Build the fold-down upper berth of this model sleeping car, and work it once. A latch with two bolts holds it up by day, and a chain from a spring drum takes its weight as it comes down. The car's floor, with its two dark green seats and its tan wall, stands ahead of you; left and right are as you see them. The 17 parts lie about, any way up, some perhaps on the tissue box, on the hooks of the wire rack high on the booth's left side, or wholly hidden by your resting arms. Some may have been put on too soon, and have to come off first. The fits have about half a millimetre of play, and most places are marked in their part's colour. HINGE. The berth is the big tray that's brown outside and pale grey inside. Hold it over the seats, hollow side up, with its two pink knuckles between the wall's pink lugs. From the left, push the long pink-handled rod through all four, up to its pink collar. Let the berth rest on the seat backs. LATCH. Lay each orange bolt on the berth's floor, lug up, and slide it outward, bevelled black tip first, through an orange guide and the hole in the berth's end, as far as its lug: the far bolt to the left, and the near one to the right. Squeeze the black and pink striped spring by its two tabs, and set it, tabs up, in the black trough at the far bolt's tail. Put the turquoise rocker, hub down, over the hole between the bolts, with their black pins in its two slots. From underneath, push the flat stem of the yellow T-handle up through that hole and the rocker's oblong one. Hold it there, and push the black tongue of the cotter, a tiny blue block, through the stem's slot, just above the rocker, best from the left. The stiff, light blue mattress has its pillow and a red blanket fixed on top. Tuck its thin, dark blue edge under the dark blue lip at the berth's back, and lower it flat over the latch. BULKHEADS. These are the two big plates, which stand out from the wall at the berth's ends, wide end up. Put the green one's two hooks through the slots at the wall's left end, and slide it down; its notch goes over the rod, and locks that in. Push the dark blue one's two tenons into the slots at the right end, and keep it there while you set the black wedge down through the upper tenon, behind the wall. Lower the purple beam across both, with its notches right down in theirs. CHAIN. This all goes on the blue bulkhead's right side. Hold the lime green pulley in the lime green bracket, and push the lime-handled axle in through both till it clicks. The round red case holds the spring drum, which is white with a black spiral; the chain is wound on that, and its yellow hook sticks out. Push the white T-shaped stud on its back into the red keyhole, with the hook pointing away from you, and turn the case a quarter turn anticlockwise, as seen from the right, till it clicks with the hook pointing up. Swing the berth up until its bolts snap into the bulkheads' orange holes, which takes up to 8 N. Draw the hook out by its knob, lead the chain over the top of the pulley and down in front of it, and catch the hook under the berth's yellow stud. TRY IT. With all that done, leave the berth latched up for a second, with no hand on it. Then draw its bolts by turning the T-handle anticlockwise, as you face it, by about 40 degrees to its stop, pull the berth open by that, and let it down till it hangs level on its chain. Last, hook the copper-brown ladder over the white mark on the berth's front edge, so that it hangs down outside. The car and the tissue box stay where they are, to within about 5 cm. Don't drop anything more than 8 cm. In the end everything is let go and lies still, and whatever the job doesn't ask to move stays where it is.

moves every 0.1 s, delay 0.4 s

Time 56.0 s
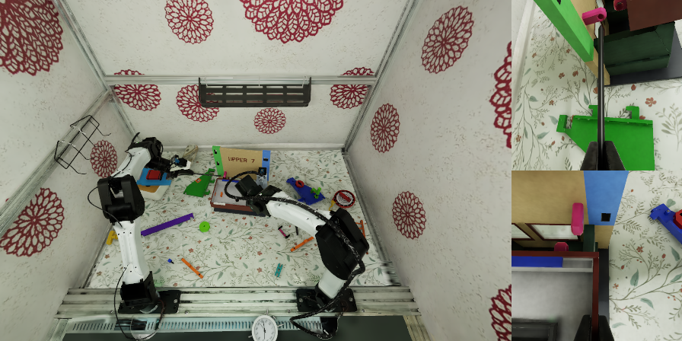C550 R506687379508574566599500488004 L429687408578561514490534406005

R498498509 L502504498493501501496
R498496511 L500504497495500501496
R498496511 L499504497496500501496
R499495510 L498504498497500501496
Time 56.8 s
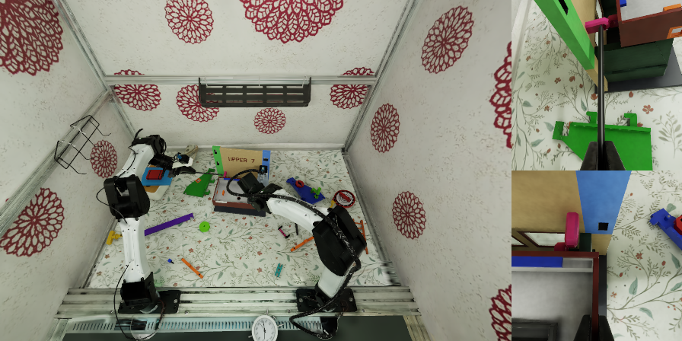C550 R507688382509574566599499489004 L431686409579561508489527404005

R499495503 L498502501
R499497501
hold
hold
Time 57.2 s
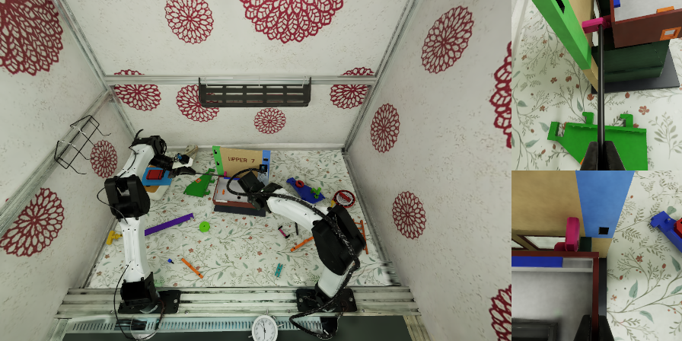C550 R507688384509574567599499489004 L431687408579561507489525404005

hold
hold
hold
R499499499 L501499500
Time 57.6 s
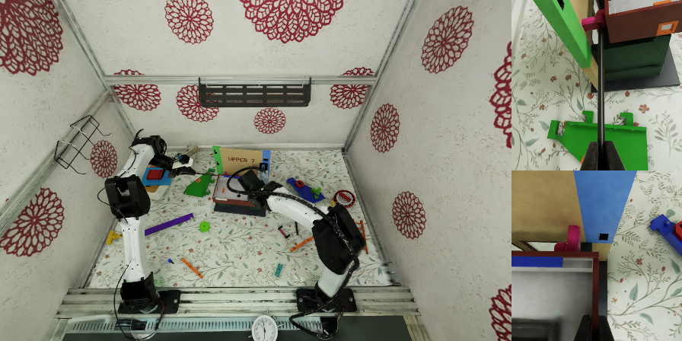C550 R507687384509574567599499488004 L431687408578562507488525404005

R499499499501501500497 L501498499
L501498500
L501498500
L501498500
L501498500
L501498500
L500498500
L501498500
L501498500
L500498500
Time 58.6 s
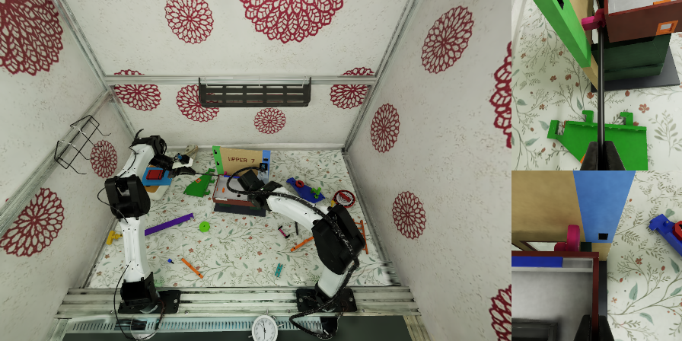C550 R507687384509574567599499488004 L431687408578562507488525404005

L501498500
L501498500
L500498500
L501498500
L500498500
L500498500
L500498500
hold
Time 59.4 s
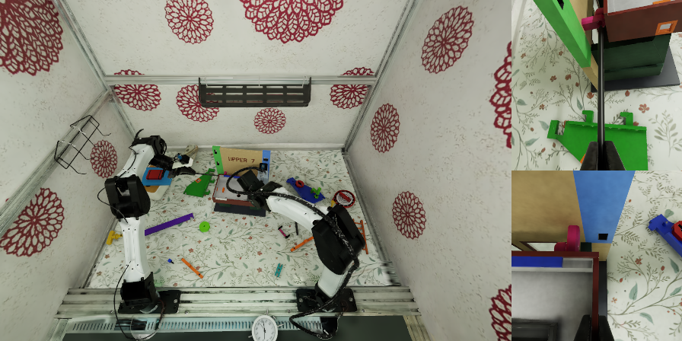C550 R507687384509573567599499487004 L431687408578562507488525404005

hold
hold
hold
hold
hold
hold
hold
hold
L501498500
L502497500
L502497500
L501498500
L501498499
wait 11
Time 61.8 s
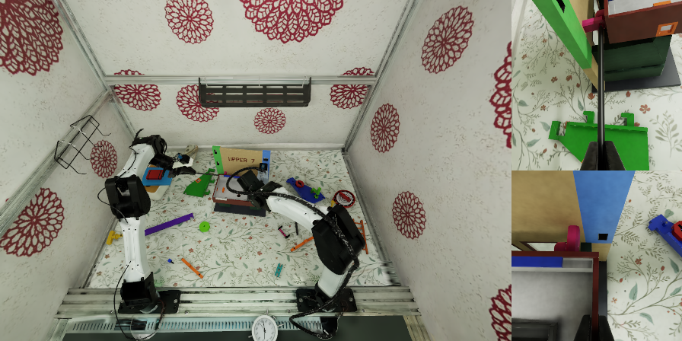C550 R507687384509573568599499487004 L431687408578562507488526404005

L500502499
hold
hold
hold
hold
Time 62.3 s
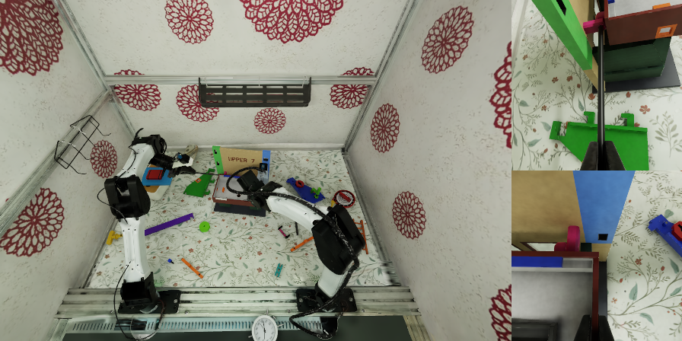C550 R507687384509573568599499487004 L431686408578562507488526404005

L500501501
R500500499 L499503502
L499502502
L499502502
L499502502
L500502502
L500502502
L499502502
L500502502
L500502501
L500503501
L500504501
L500504501
L500503501
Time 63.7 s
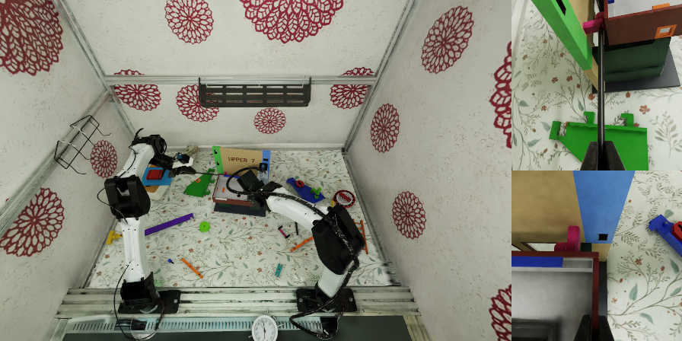C550 R507687384509573568599499487004 L431686408578562507488526404005

L500504501
L500503501
L500504500
L500503500
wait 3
R500500499499499501497 L501501500
L503501500
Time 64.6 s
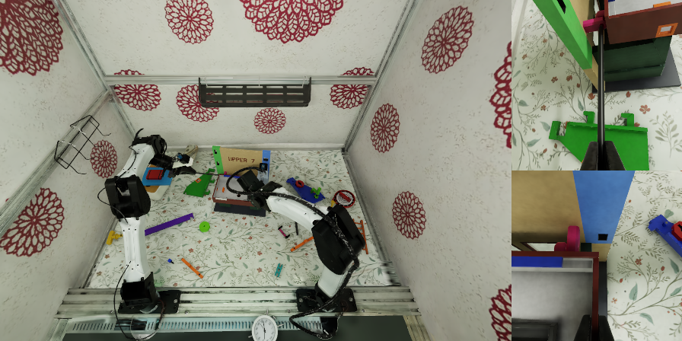C550 R507687384509573568599499487004 L431687408578562507488525404005

L505502499
L506502498
L505501497
L504498498
L504498498
R499498500 L504498498
R499498500 L504497498
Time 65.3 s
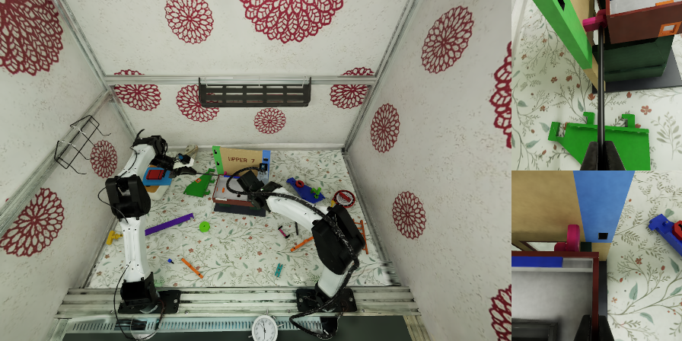C550 R507687384509573567599499487004 L432688408578562507488525404005

L504497498
L504497499
L504497499
L504496499
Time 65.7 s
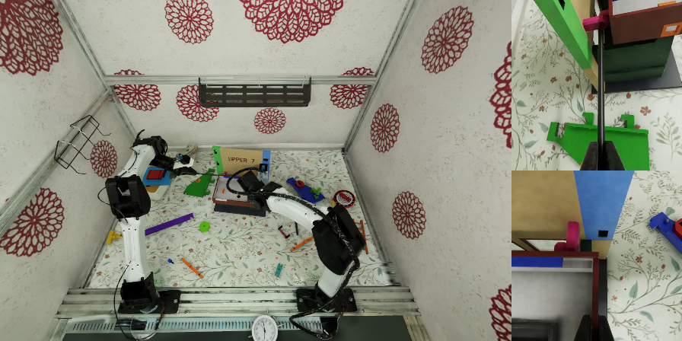C550 R507687384509574567599499488004 L431688408579561507489525404005

L504496499
L504496499
R499499502 L502496498
R499498503 L500495498
R500498503 L500496498
R500498503 L500496498
R499498503 L500496498
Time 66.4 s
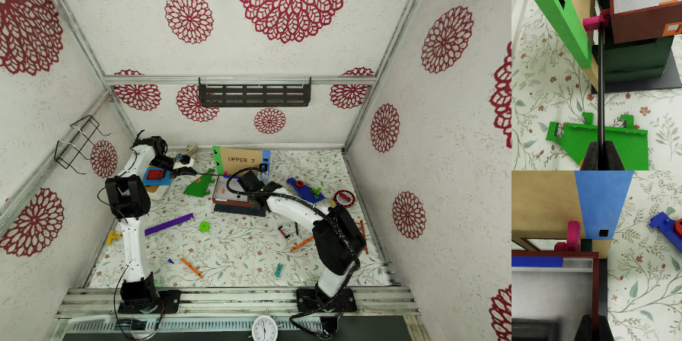C550 R507687383508574567599499488004 L431688408579561507489525404005

R499498503 L500496498
R499498503 L500496498
R499498503 L500496498
R499498502 L500496498
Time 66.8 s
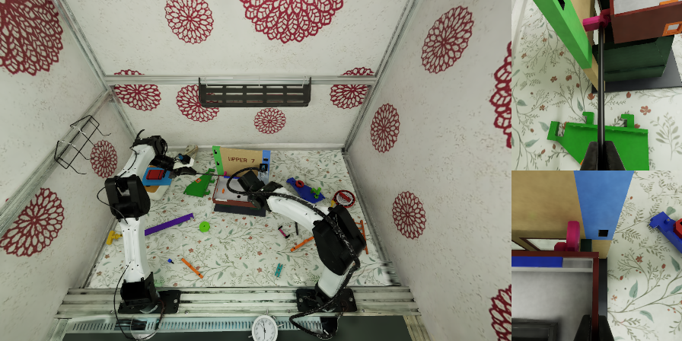C550 R507687384508574567599499488004 L431688408578562507489525404005

R499498502 L500496498
R499498502 L498496499
R499498502 L496497499
R499498502 L496497499
R499498502 L496497500
R499498502 L496498499
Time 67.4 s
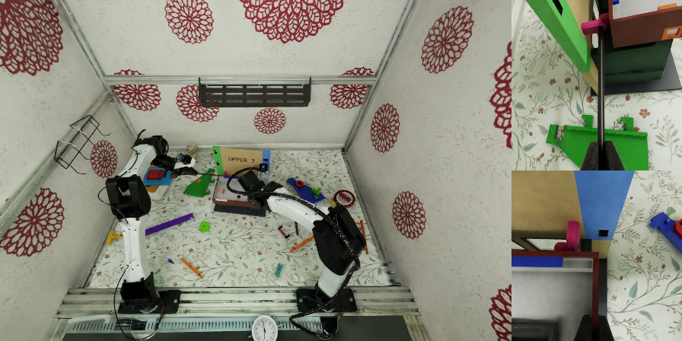C550 R507687384508574567599499489004 L433688408578562506488525404005

L496498499
L497499499
L498499499
hold
hold
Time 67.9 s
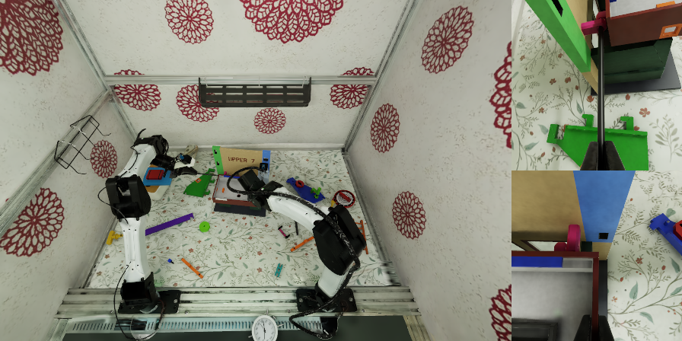C550 R507686384508574567599500488004 L433687408578562506488525404005

L502499499
L505499498
L508499498
L509500498
L511500498
L514501498
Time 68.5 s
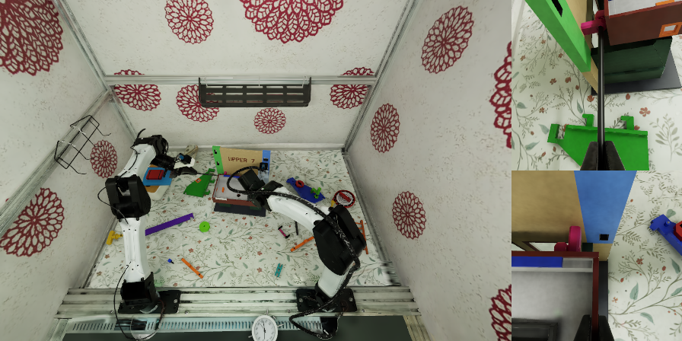C550 R507686384508574567599500488004 L432687408578563507488525404005

L516501498
L519501498
L518501498
L517501498498501498496
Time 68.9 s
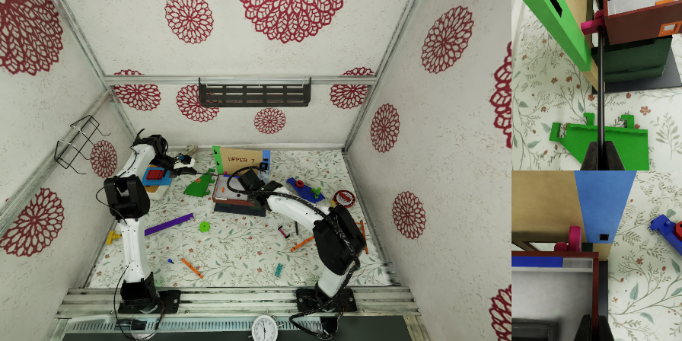C550 R507686384508574567599500488004 L432687408577563508488527404005

L513501498498500498496
L512502498498500498496
L512502498498500498496
L512502499498501497496
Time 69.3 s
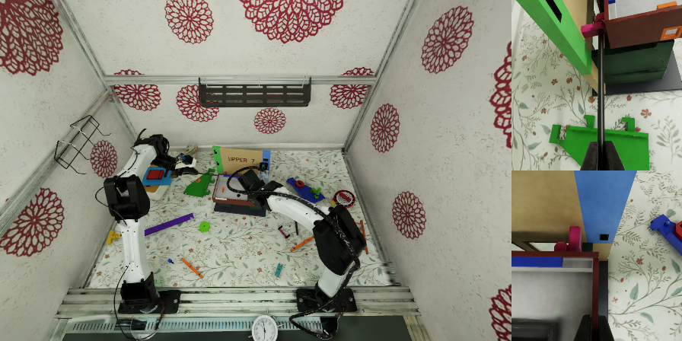C550 R507686384508574567599500488004 L434686408577564508488527404005

L511502499498501498496
L510501499498501498496
L510502499498501498496
L508501499498501498496
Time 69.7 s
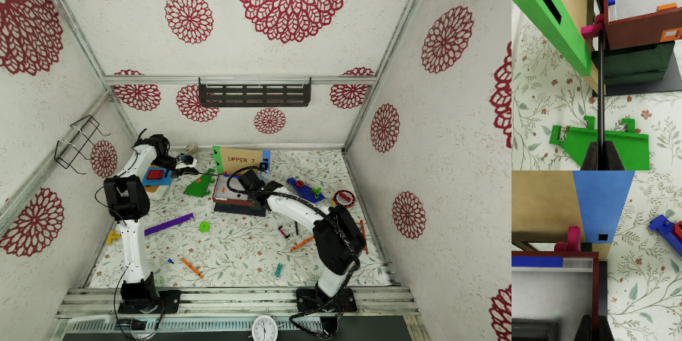C550 R507686384508574567599500488004 L434686407576564509489527404005

L503501500
L496501500
L495502500
L495501500
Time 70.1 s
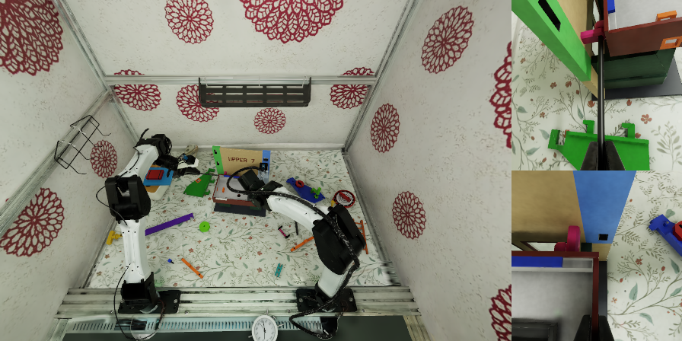C550 R507687384509574567599499488004 L437686407576564508488526404005

L495501500
L496501500
L497501499
L498500499
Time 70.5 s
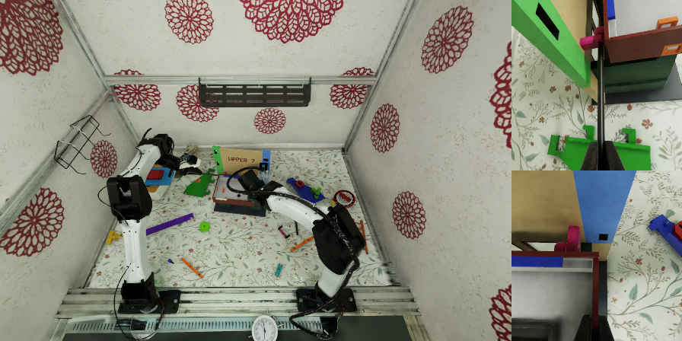C550 R507687384509574567599499488004 L438686407577564507487526404005

hold
hold
L506500498
L513500497
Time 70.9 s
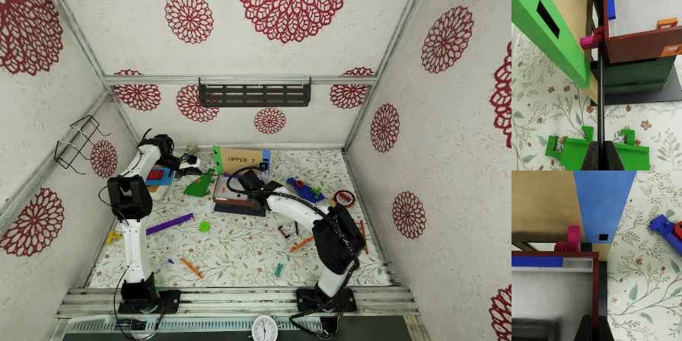C550 R507687384509574567599499488004 L438687407577563506488525404005

L521500496
L525498497
L529496497503500503496
L532495497504501504496
L525495498504501505496
L524495497503500505496
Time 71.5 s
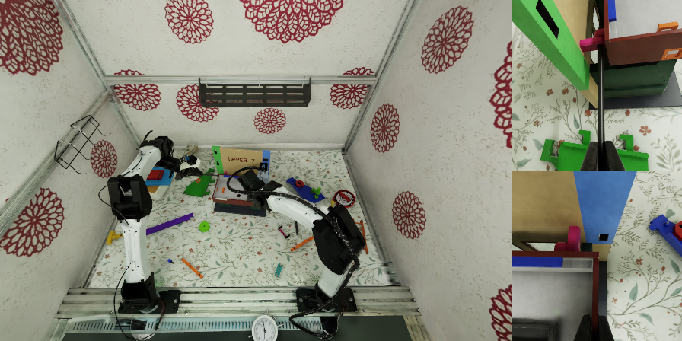C550 R507686384508574567599499488004 L439688407580560506490523403005

L523495497503500505496
L522495497503500505496
L519495498503500505496
L518496497503500505496
